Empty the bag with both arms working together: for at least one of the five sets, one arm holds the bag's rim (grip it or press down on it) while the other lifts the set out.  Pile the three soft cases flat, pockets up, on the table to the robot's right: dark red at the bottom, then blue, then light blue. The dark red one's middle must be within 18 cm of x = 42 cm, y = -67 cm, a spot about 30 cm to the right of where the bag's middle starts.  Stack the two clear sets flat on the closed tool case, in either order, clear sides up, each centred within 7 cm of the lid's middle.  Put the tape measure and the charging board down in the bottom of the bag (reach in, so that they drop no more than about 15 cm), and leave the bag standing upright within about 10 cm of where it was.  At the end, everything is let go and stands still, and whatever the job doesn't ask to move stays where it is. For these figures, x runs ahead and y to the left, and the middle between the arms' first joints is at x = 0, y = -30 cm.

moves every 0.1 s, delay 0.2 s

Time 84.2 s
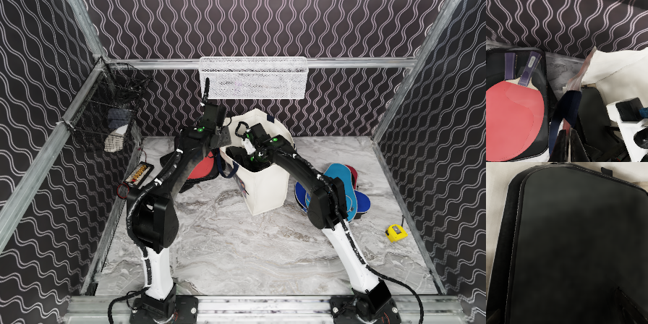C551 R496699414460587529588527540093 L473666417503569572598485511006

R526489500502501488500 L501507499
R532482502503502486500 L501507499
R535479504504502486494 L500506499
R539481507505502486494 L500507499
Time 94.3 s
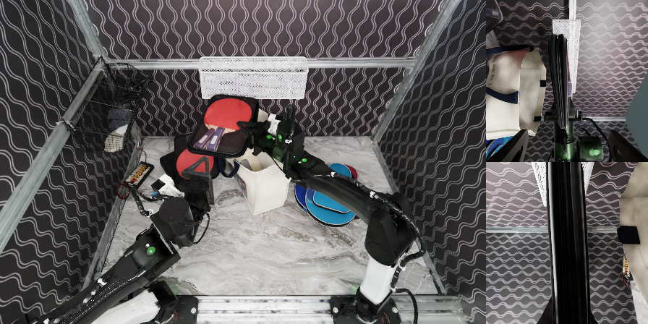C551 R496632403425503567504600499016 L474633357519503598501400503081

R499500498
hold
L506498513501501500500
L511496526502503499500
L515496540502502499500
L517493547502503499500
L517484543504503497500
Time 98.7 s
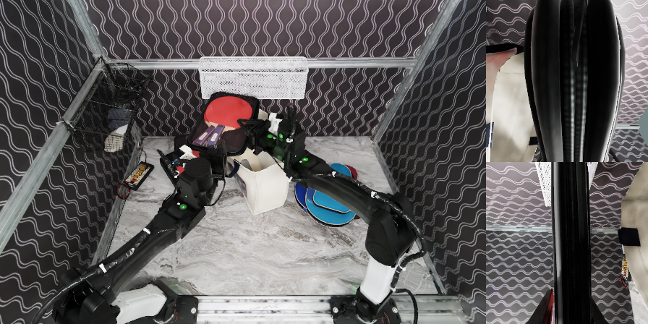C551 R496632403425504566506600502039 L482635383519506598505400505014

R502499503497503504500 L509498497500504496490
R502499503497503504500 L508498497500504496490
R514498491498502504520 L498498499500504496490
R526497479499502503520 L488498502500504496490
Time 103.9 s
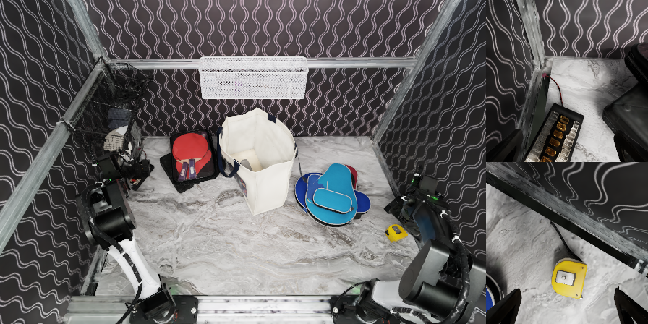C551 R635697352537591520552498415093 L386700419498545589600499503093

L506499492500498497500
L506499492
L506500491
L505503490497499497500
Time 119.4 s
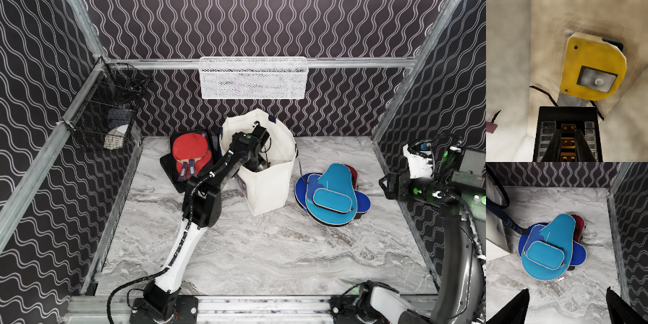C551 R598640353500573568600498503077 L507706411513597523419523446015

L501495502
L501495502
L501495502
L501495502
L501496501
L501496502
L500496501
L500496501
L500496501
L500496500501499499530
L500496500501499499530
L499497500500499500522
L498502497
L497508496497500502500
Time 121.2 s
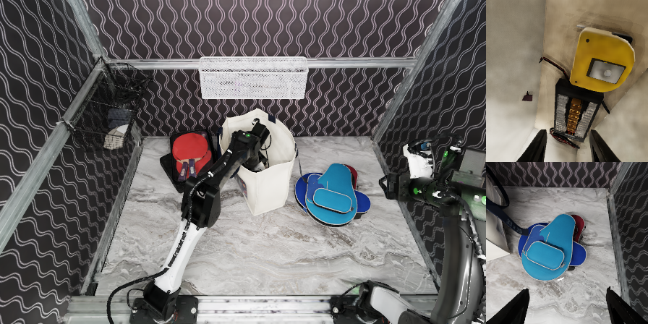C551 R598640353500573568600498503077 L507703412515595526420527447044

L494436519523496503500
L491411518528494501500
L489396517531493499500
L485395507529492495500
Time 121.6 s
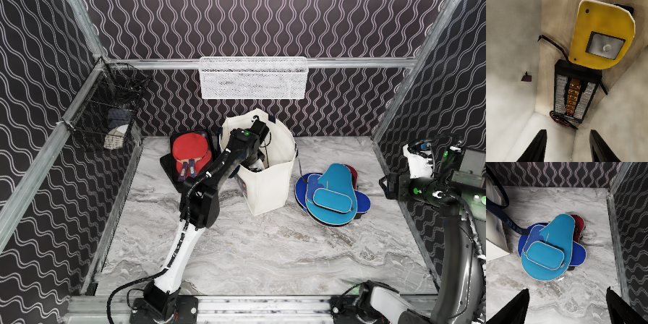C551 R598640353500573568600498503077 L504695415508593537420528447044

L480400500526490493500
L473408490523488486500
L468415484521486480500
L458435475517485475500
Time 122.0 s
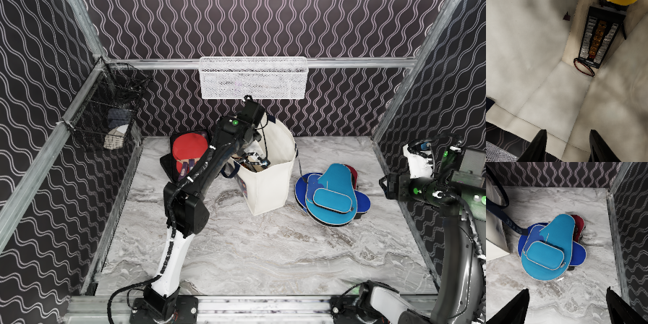C551 R598640353500573568600498503077 L498662415510578561425546453044

L450446473515483470500
L454470476510485473500
L464485482508488476500
L487496495505493483500
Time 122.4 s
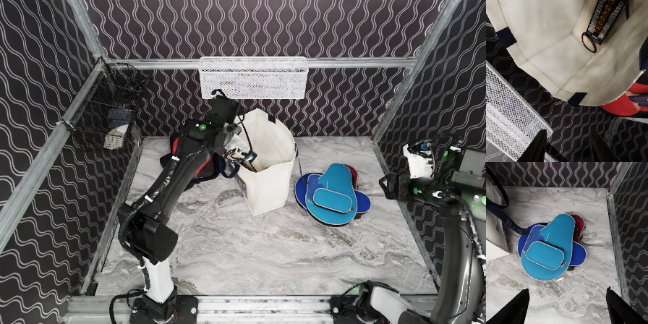C551 R598640353500573568600498503077 L481643403512567573443565449044

L501502504503497489500
L509498510503500492500
L508500510503500494500
L507501509502500496500
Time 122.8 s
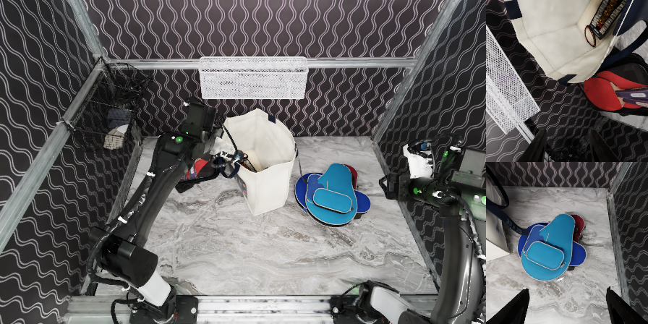C551 R598640353500573568600498503077 L472640398515563577457574448044

L506502508502500496500
L505501507501500497500
L504503505
L502503504
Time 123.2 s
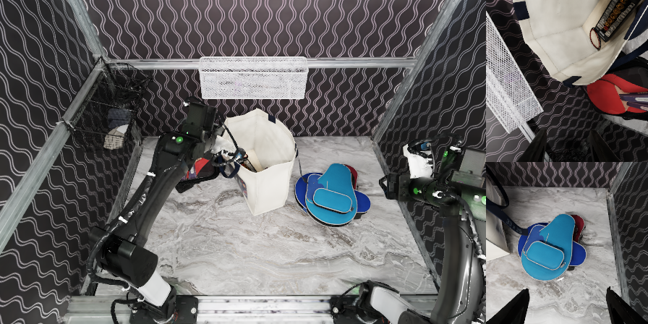C551 R598640353500573568600498503077 L473639399517561578460576449044

L501503503
L500502501
hold
hold
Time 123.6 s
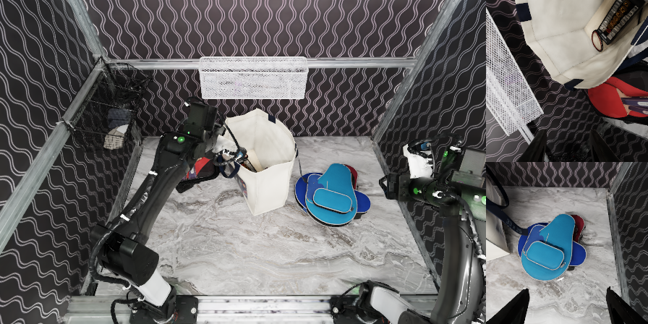C551 R598640353500573568600498503077 L474640400518560578461577449044

hold
hold
hold
hold
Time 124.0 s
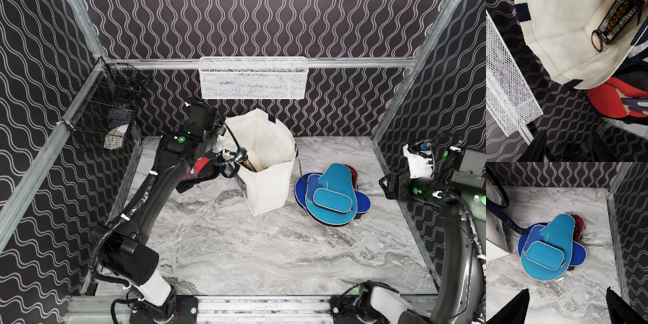C551 R598640353500573568600498503077 L474640400518561578461577449044

hold
hold
hold
hold
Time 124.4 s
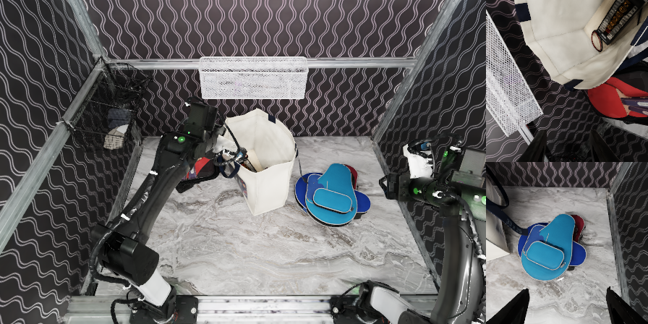C551 R598640353500573568600498503077 L474640400518561578461577449044

hold
hold
hold
hold
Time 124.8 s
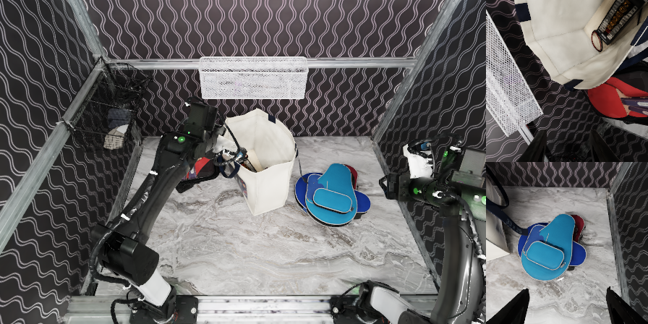C551 R598640353500573568600498503077 L474640400518561578461577449044

done
